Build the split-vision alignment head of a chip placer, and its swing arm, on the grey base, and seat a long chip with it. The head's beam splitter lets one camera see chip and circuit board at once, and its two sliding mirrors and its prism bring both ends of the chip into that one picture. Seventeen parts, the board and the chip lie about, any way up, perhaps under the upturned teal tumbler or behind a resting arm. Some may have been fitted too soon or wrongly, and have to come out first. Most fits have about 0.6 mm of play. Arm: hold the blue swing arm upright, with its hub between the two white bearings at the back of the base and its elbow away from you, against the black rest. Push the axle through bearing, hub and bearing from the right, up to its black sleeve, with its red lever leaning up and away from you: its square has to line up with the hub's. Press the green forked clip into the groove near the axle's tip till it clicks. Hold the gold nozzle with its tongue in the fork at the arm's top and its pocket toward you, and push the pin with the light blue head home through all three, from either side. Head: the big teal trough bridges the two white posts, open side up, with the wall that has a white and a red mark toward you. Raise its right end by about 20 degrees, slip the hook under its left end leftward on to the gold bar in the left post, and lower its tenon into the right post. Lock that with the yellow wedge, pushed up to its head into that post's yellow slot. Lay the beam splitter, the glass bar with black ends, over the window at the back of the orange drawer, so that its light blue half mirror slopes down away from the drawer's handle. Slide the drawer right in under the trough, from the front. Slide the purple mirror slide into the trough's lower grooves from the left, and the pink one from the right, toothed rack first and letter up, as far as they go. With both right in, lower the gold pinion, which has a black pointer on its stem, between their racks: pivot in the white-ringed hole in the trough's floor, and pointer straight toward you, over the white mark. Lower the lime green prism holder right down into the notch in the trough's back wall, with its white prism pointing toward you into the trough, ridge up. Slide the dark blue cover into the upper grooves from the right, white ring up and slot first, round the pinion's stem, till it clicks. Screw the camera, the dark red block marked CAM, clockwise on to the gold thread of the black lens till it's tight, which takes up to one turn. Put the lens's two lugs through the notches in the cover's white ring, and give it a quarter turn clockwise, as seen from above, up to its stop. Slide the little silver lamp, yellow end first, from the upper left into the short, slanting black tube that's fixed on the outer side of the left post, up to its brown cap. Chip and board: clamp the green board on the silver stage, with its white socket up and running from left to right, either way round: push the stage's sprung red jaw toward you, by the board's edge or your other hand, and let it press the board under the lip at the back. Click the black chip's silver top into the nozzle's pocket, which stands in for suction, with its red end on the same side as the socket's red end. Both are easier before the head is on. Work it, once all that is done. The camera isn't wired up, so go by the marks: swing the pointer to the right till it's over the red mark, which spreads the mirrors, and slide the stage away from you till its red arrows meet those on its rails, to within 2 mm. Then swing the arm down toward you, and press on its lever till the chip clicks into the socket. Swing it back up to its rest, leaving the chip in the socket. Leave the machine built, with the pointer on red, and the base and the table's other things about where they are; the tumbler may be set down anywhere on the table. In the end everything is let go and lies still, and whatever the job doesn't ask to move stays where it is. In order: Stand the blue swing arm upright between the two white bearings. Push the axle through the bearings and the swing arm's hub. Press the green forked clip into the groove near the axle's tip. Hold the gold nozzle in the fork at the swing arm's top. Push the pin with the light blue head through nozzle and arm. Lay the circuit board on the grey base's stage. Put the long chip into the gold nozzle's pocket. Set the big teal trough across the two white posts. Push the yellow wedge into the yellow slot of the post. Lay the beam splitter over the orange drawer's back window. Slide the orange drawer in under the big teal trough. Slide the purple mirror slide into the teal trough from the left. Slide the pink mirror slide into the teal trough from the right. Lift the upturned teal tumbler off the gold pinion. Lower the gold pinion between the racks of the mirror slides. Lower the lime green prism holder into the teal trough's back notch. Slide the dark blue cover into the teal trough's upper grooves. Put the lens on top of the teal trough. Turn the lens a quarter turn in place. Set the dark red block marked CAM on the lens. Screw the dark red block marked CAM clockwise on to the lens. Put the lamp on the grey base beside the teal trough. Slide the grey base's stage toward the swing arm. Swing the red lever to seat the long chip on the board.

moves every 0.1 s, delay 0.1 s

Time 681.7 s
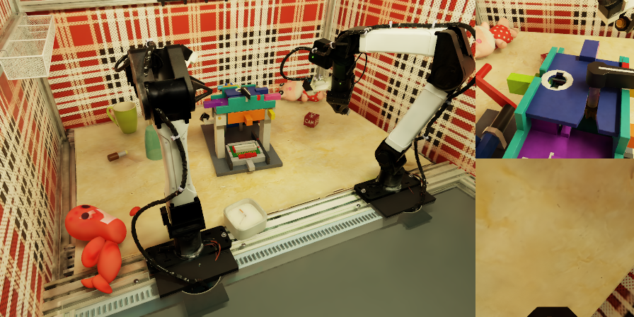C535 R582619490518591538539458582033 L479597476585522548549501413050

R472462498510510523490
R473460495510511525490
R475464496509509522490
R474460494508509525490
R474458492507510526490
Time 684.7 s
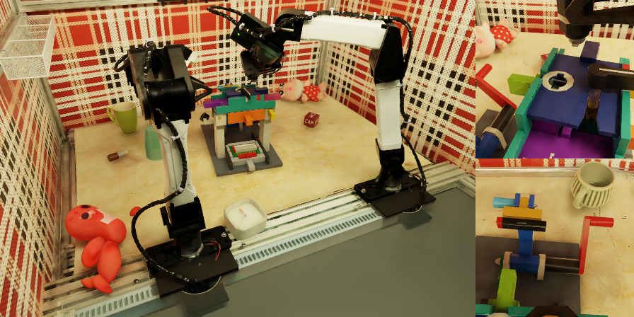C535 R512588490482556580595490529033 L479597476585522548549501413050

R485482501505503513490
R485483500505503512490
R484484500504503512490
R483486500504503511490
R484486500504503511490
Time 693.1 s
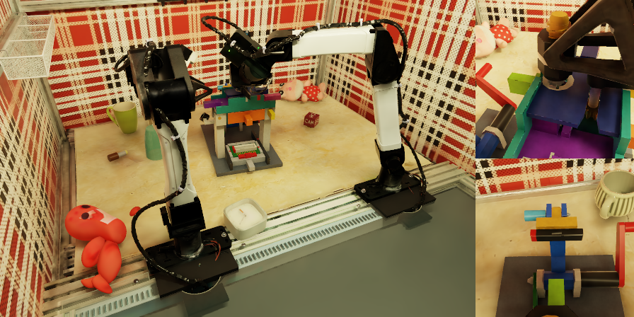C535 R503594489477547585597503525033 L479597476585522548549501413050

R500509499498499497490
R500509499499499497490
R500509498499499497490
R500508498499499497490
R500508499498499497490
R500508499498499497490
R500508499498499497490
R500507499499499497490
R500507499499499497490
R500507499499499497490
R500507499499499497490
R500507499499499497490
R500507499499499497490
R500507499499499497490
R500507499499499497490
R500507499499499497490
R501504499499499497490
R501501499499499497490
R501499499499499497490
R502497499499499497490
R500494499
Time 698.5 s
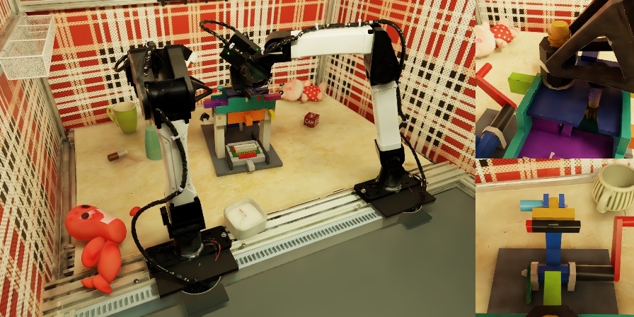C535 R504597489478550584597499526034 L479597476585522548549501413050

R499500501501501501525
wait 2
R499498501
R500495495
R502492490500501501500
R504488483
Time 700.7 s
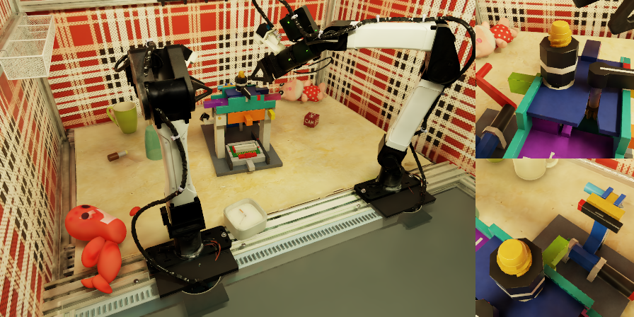C535 R517591487432556548557499582059 L479597476585522548549501413050

R487492495501462504500
R488492494501462504500
R486493495501462504500
R486495495500461503500
R487498495500462503500
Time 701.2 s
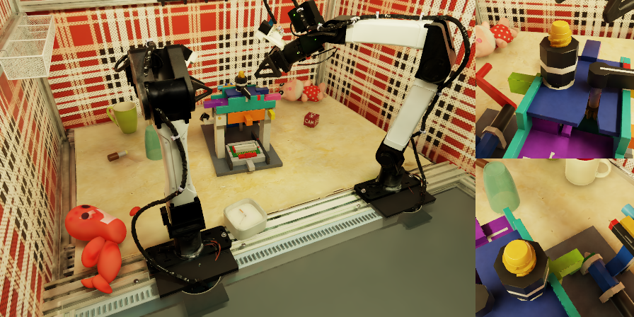C535 R517589490419555521525498597059 L479597476585522548549501413050

R489499494499464503500
R491499491499470503500
R491500491498473503500
R491501491498475502500
R490502494497476502500
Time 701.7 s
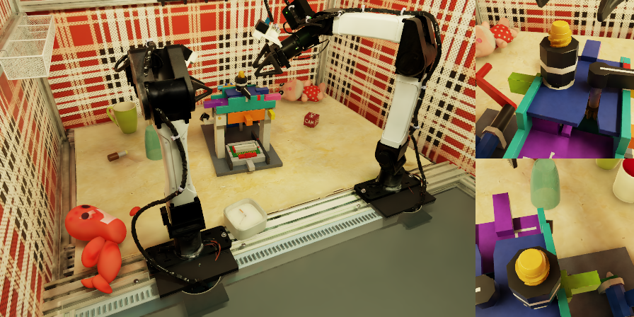C535 R514589492417555495493497600059 L479597476585522548549501413050

R493503495497482502500
R497503494496487502500
R499501493496491502500
R497498495496493503500
R496498498496495503500
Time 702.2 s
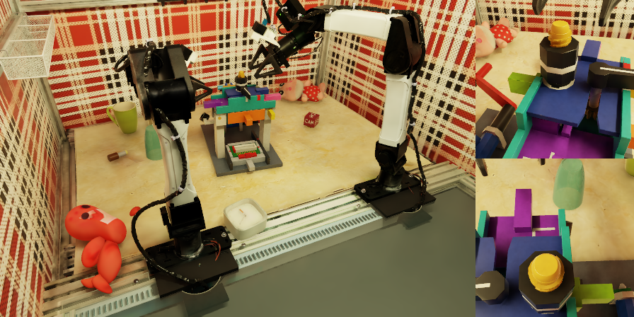C535 R513591491419556484478497598059 L479597476585522548549501413050

R496498499496496503500
R497499499496496503500
R498499498497497502500
R498498498498498502500
R499498498
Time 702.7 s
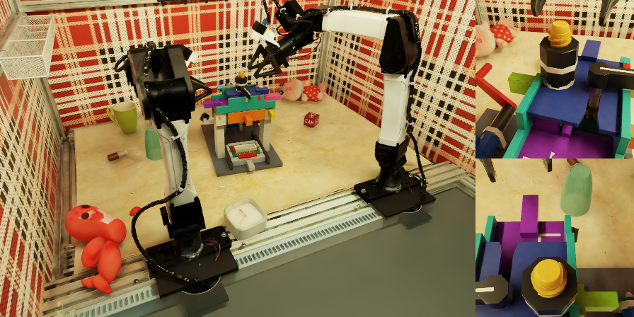C535 R512590491418553479475499597059 L479597476585522548549501413050

hold
hold
hold
hold
R494503499
R489505496
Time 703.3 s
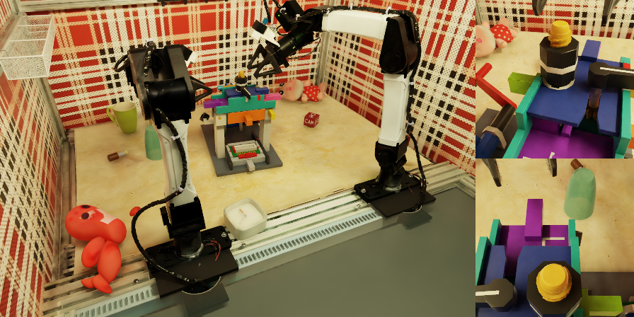C535 R512590490418552478474500597059 L479597476585522548549501413050

R484508495
R483512495
R487515498500501497500
R490517501500502497500
R491516502500503497500
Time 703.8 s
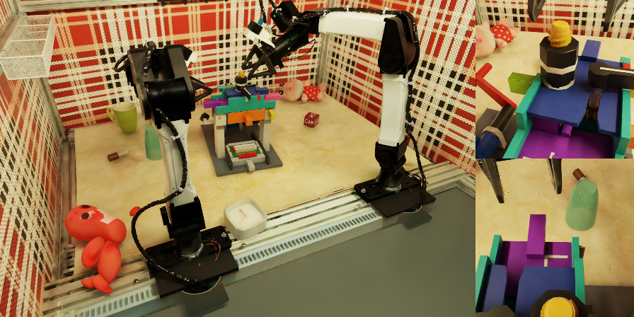C535 R507590489417551477472499596059 L479597476585522548549501413050

R491515500500503497500
R491514499500502497500
R491516500500502497500
R491517501500503497500
R493516501500503497500
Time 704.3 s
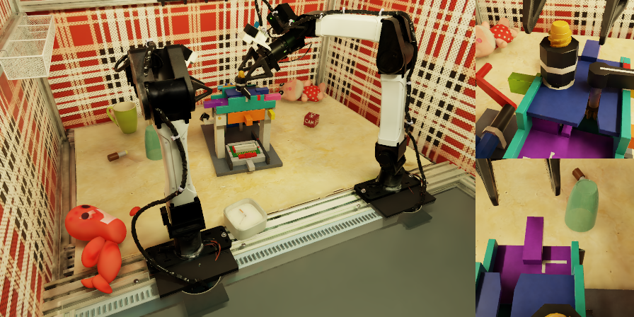C535 R505592488417551477472498596059 L479597476585522548549501413050

R495513501500503497500
R497511502500502497500
R498510502500502497500
R498511501500502497500
R498510501500502497500
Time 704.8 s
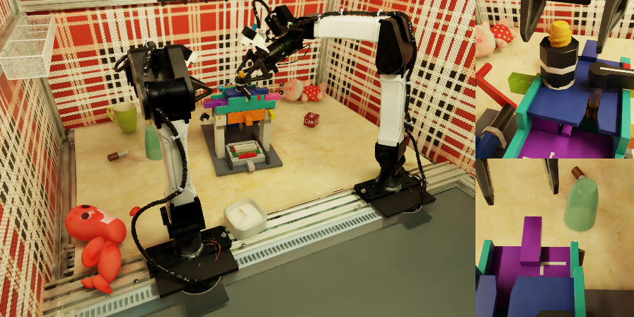C535 R504593488417551478473498596059 L479597476585522548549501413050

R498509501
R499506501
R500504501
hold
hold
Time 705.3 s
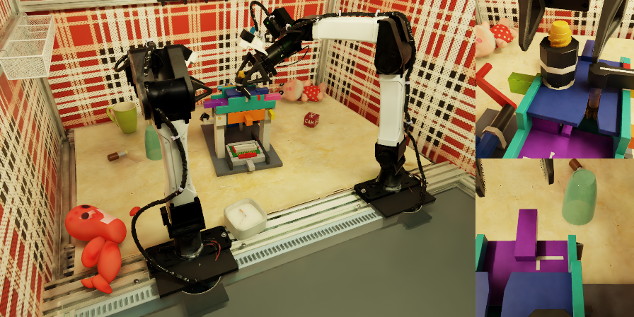C535 R503596489418553479475499597059 L479597476585522548549501413050

hold
R500499499500500501460
R500499499500500501460
R500499499500500501460
R501498499500500500469
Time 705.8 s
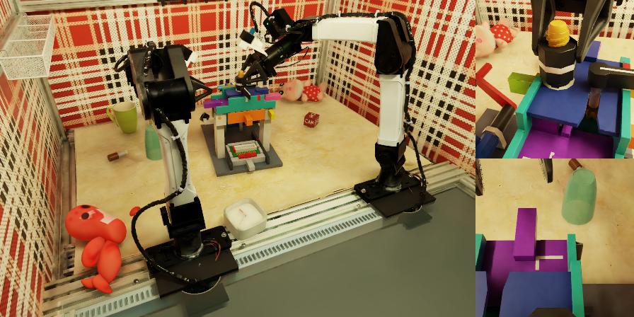C535 R503596489418553479475499597033 L479597476585522548549501413050

R501498499500500500468
R501498499500500500468
R501498499
R501498499
R501498499
R501498499
hold
R501498499
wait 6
R501502500501502500490
R501505500501504500490
R501505500501510500490
R500504501500515500490
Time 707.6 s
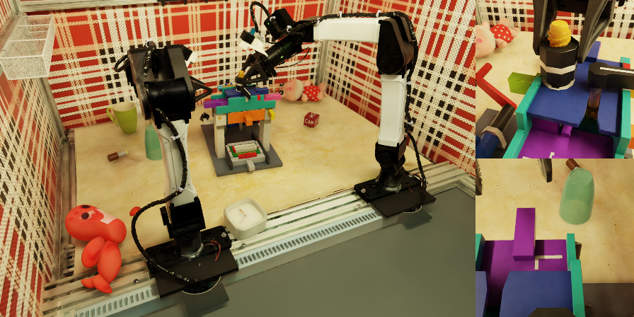C535 R503596488417553482477498597033 L479597476585522548549501413050

R500504501499519499490
R500505502497521499490
R500505502497522499490
R500505502496522499490
R501505502496522499490
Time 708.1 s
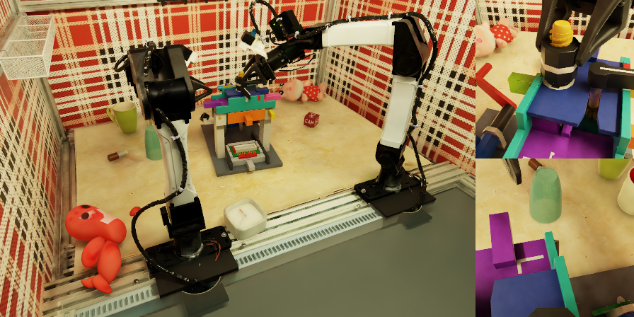C535 R504596488415553502499495600033 L479597476585522548549501413050

R501506502496522499490
R501505502497522499490
R501506502497523499490
R501506502497523500490
R502506503497523500490
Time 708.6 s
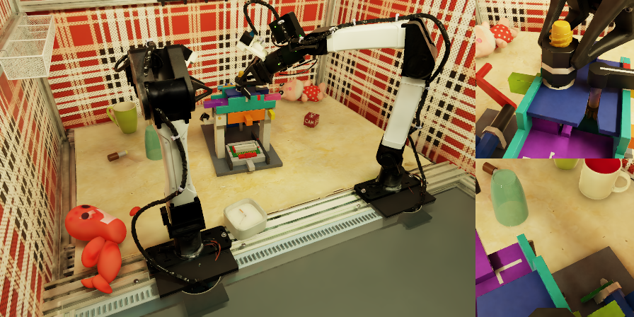C535 R503596489420553527529495596033 L479597476585522548549501413050

R502506503497522500490
R502506503497522500490
R502505502498523500490
R502505502498523500490
R502506503498523500490
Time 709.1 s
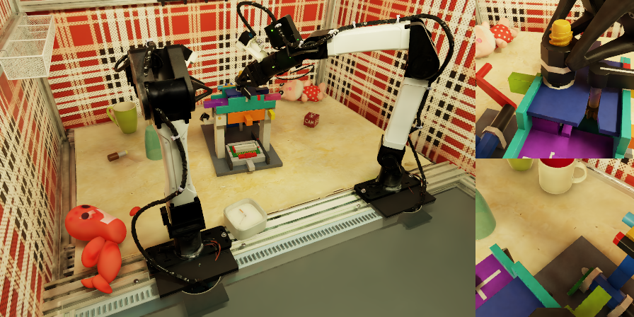C535 R504596489428553545551496586033 L479597476585522548549501413050

R501506503498523499490
R501505503498523499490
R501505502498523498490
R501505502499523499490
R501505502499523499490
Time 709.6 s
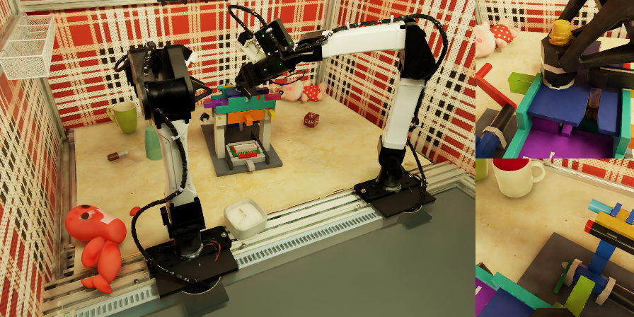C535 R504596489442552562572497570033 L479597476585522548549501413050

R501505501499523499490
R501505501499523499490
R501505501499523499490
R501505501500523500490
R501505501500523500490
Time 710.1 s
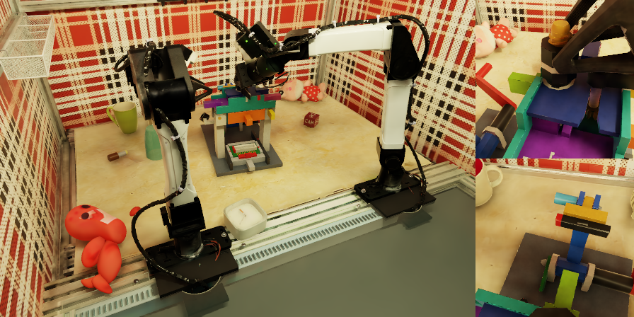C535 R504596489463554576589497546033 L479597476585522548549501413050

R502504501500523500490
R502504501500523500490
R502504501501523500490
R502504501502517500490
R502504501502511500490
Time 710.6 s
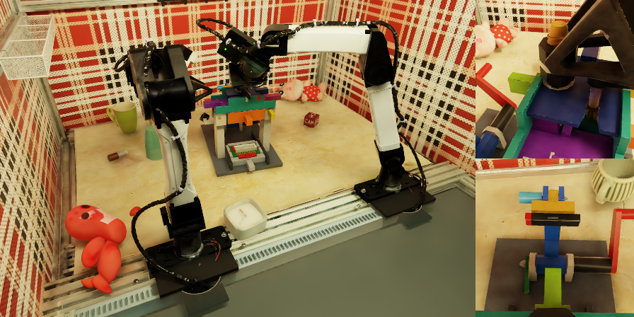C535 R504596489482555581597497524033 L479597476585522548549501413050

R501504501502506501490
R501504501502505500490
R500503501502504500490
R500503501503504500490
R500503501503503499490
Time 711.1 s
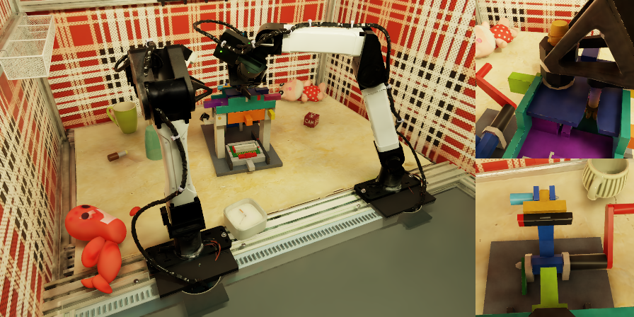C535 R504596489485555582598498519033 L479597476585522548549501413050

R500503501503503499490
R500503501502502499490
R500503502
R501503502
R500503502
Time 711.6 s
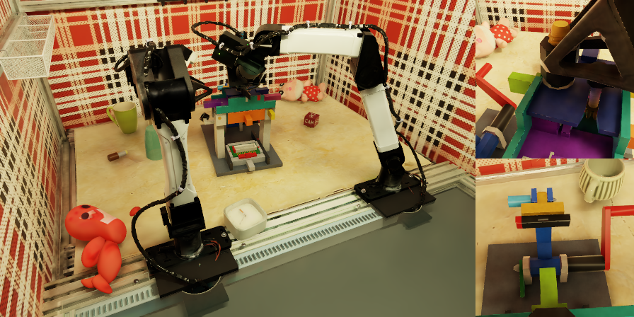C535 R504596489486554583598497518033 L479597476585522548549501413050

R500503502
R501503502500501500529
R501503501500501499529
R501503501500500499525
R499501500499497498500
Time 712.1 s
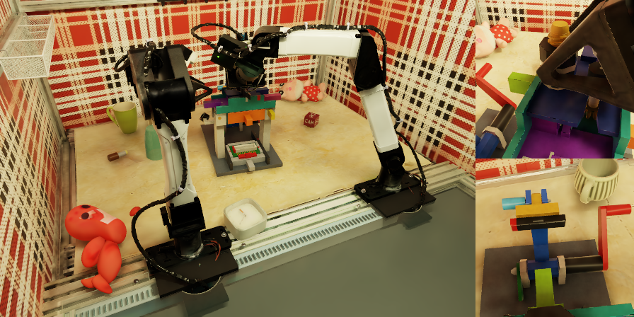C535 R504598489489553584599498514060 L479597476585522548549501413050

R499497500499497499500
R498495500499497500500
R499489492499497500500
R501484484499497501500
R503479475
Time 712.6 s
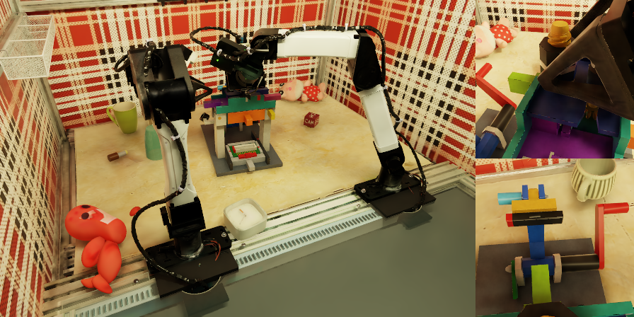C535 R504597488489553584599495516060 L479597476585522548549501413050

R505477469
R517473476
R527472484500500500500
R540467487501497498500
R549453484502493501500
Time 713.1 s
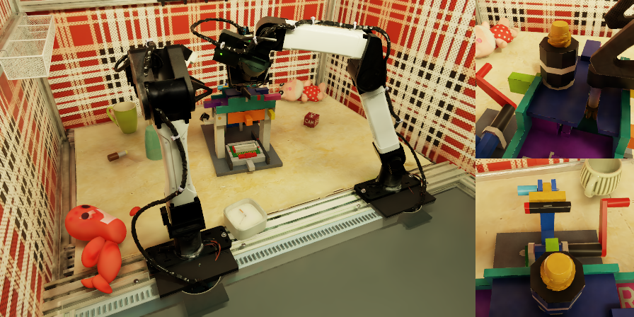C535 R506590479485554583598496520060 L479597476585522548549501413050

R554459491503491503500
R553474501503491503500
R548494512503492501500
R524499511502494502500
R516506513501493503500
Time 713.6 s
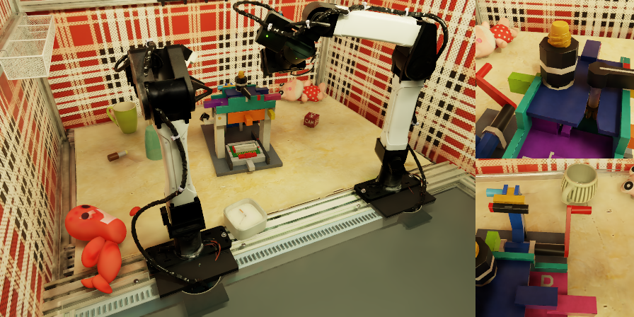C535 R530581477478551583596494529060 L479597476585522548549501413050

R514511514500491505500
R523518517499490504500
R514505512499492506500
R510501511500490508506
R510507513500489507506
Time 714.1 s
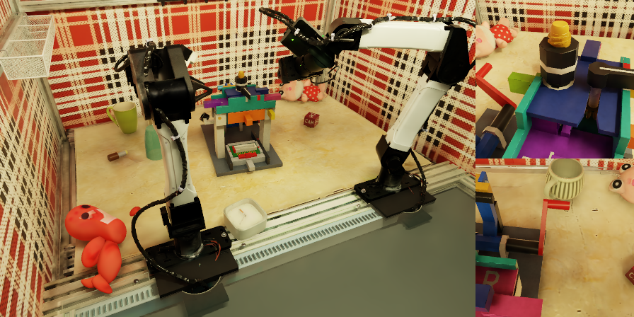C535 R539588483473551582594494534061 L479597476585522548549501413050

R520518516500488505500
R512506512500490506500
R507502510501488507500
R507505512502487507500
R517515515501486506500
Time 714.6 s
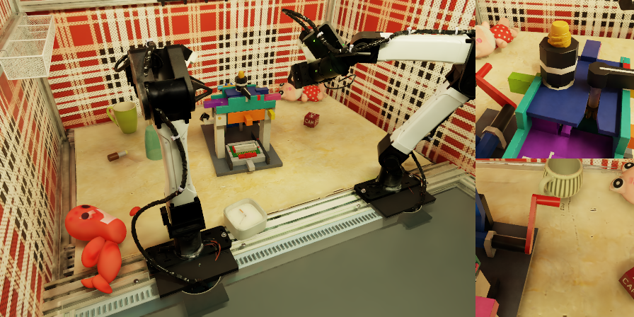C535 R550597490467551580591495541066 L479597476585522548549501413050

R510506510501488506500
R505501509502486507506
R505503510503484507506
R515513515503485506500
R507505508503486506500
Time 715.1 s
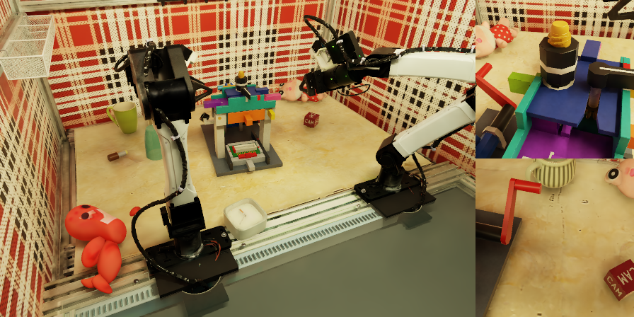C535 R561604496462551577589496546071 L479597476585522548549501413050

R502501507504483507500
R503502509505482507500
R514508514505483507500
R505502507505484506500
R500499506506481507507
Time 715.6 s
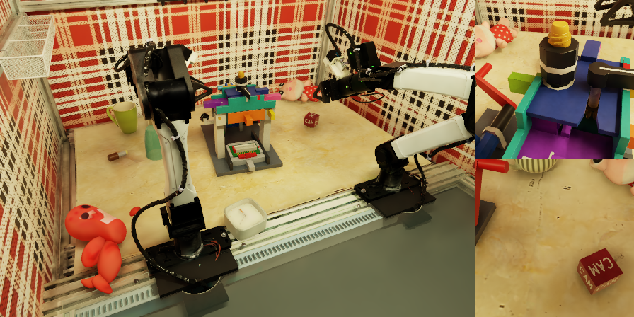C535 R574613503458552575587499550071 L479597476585522548549501413050

R501499507508480507507
R513506514507482507500
R505502508507483505500
R500503508508480505500
R500505510509479505500
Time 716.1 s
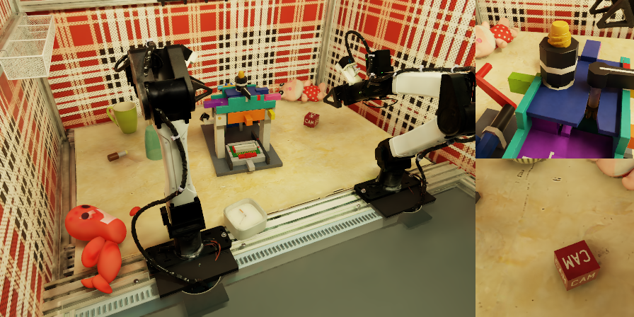C535 R582620508450551570582502557078 L479597476585522548549501413050

R510510515509481506500
R504502510509484505500
R497505510510483505500
R494506512512482505500
R499517519511482505500
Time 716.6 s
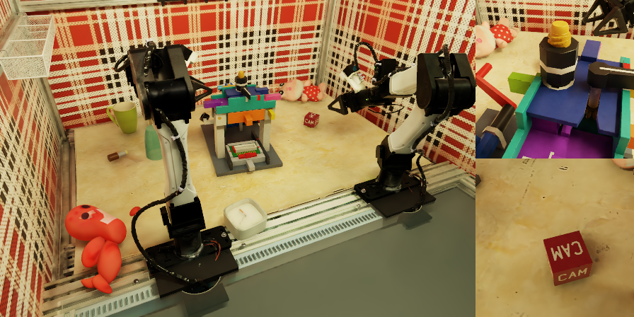C535 R588629514439548564574504568078 L479597476585522548549501413050

R499511513509486504500
R493508513512486504500
R488504514513486504500
R489512515511487504500
R490511513509488504500
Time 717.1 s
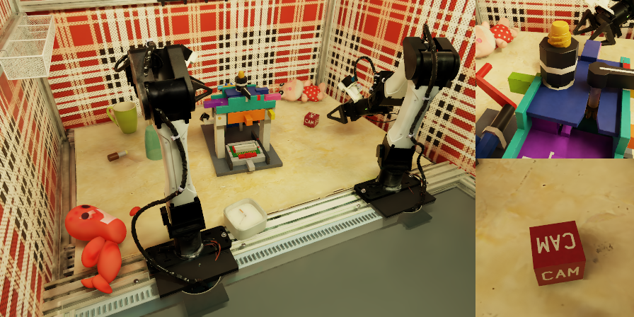C535 R589641519433547558567505574078 L479597476585522548549501413050

R491498510511490504500
R490494510511490504500
R490492511510491504500
R490495510508491504500
R492495508507492504500
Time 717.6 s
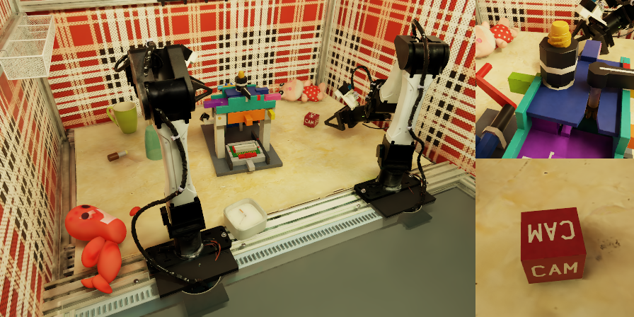C535 R588648522430545555563503577078 L479597476585522548549501413050

R491494507507492504500
R491494506507492504500
R490494506507492504500
R490494506506492505500
R490492504506492505500
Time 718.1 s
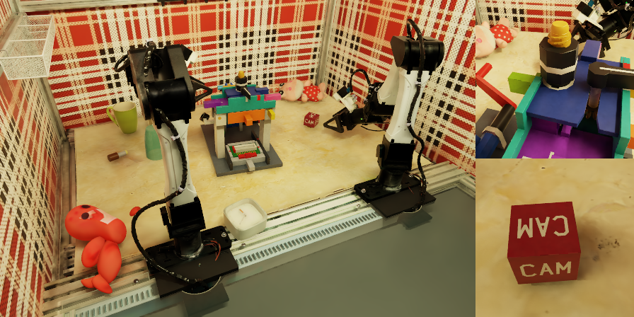C535 R588651525429544554561502579078 L479597476585522548549501413050

R491490503506493504500
R492488502505493504500
R492488501505494504500
R492489501504494504500
R492490499504494504500
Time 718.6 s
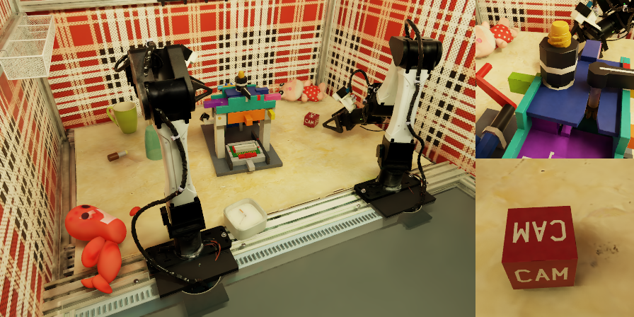C535 R587651526428543554560500580078 L479597476585522548549501413050

R493491499503495504500
R495494499502496503500
R497497500501497502500
hold
hold
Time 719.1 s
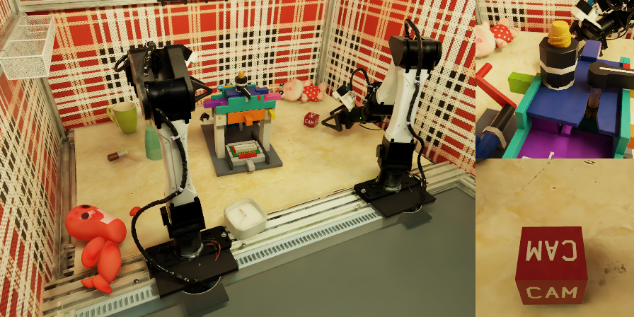C535 R586649526424539552556500583078 L479597476585522548549501413050

hold
hold
hold
R496504503
R490506506
R485508510
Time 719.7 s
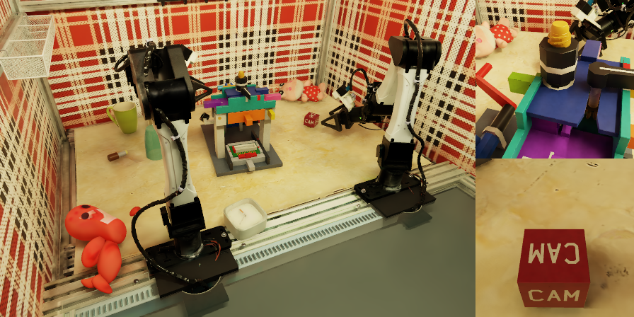C535 R585649526423538551555500584078 L479597476585522548549501413050

R484508515
R486507519501504499500
R488506520501505499500
R494503516501506500500
R495502515501506500500
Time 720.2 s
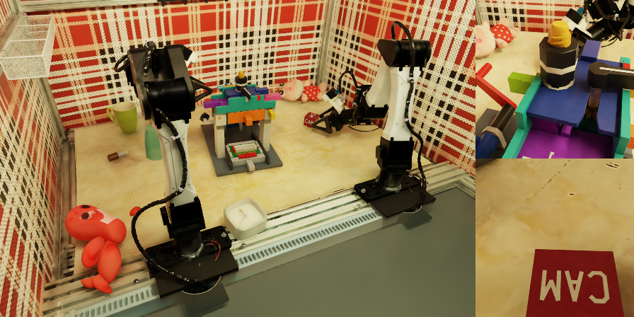C535 R577653529421539548552501585078 L479597476585522548549501413050

R496502514501505500500
R495503513501505499500
R496503512500504499500
R497503511500504499500
R497503512500504499500
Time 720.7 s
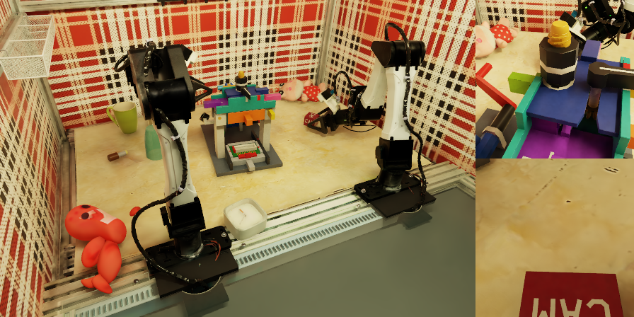C535 R573654532421538549553500585078 L479597476585522548549501413050

R496504511500504499500
R497503509500504500500
R500502508500505500500
R502501507500505500500
R503500507500504499500
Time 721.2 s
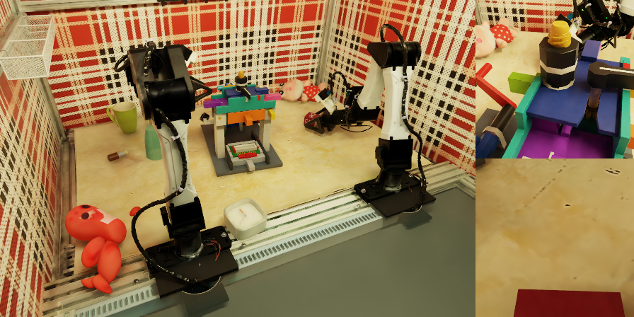C535 R572655533422538549553500585078 L479597476585522548549501413050

R503500505500504499500
R503501505500504499500
R502501504499503499500
R501501502
hold
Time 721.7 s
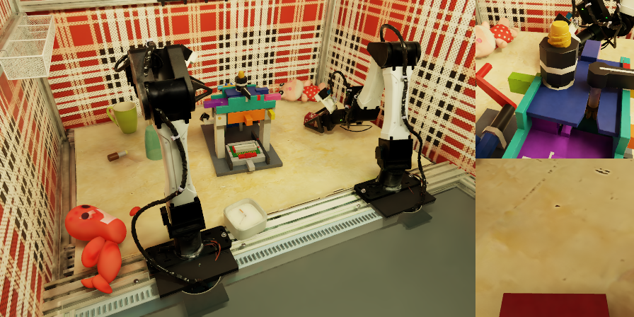C535 R572656535424539552556499583078 L479597476585522548549501413050

hold
hold
hold
hold
R500500499500500500460
R500500500500500500460
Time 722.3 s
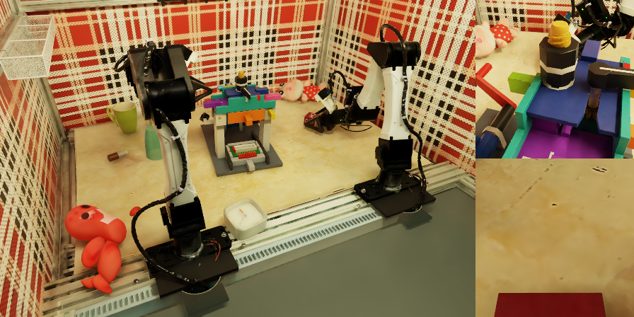C535 R572656535424539552556499583060 L479597476585522548549501413050

R500500499500500500460
R500500500500500501460
R500500500500500501460
R500500499500500500460
hold
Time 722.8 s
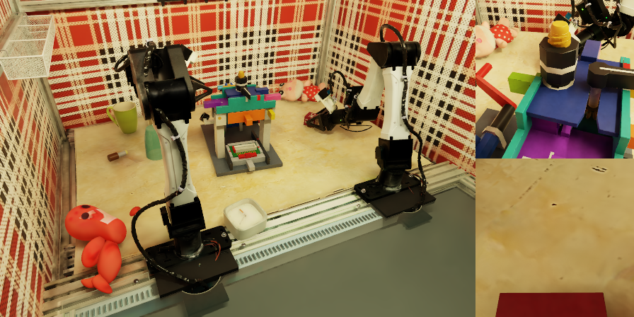C535 R572656535424539552556500583044 L479597476585522548549501413050

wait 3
R500485499 L499494498507501502500
R500470499 L498488496513501504500
R497457496500497500490 L497484495517502505500
R494447494502494500490 L498481493519502505500
R492449491501491500490 L498481494519502505500
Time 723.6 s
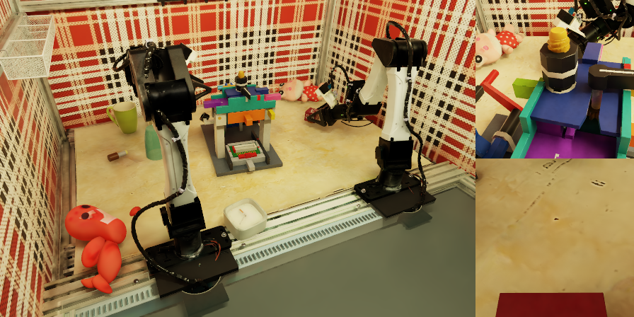C535 R572648534424539552556500583044 L478595476584521550549510413050

R493467490499492500490 L499488495513502503500
R491470485498490500490 L499488496513502503500
R489468482497488500490 L499488496514502503500
R486457480499486500490 L498486495516502504500
R489461485501488501490 L499487495513502503500
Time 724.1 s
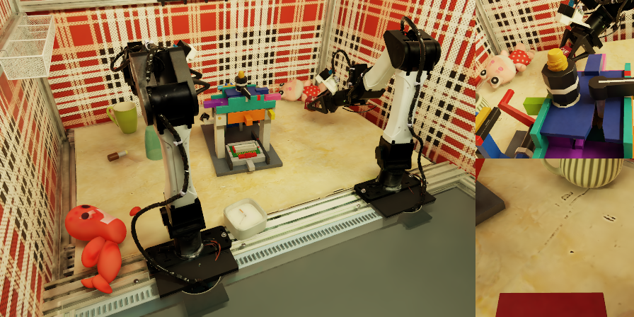C535 R569633532419540544548500588044 L478590474584515552547527416050

R489462481501487501490 L499486495514502504500
R488465478498487501490 L499487495514502504500
R486457476499485501490 L498486494515502504500
R488461480501488501490 L498488495512502503500
R488460478501487501490 L499492497509502502500
